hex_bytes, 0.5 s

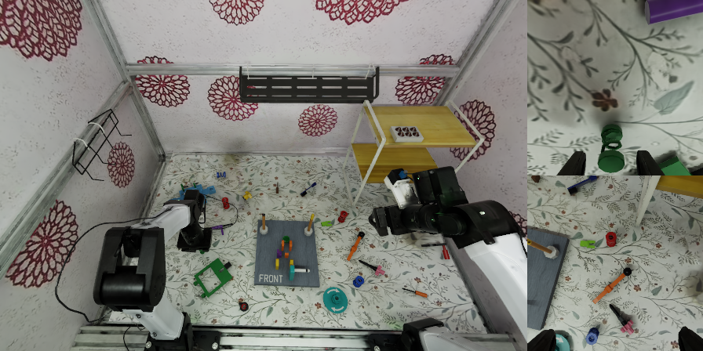R 326 568 336, -11 84 53, 98 0 20, 92. L -222 798 348, 0 100 -1, 100 0 3, 36. Camera 833, -1 76 65, 100 1 0

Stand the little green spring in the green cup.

8008008008008008000007FE8007F88008008009F9
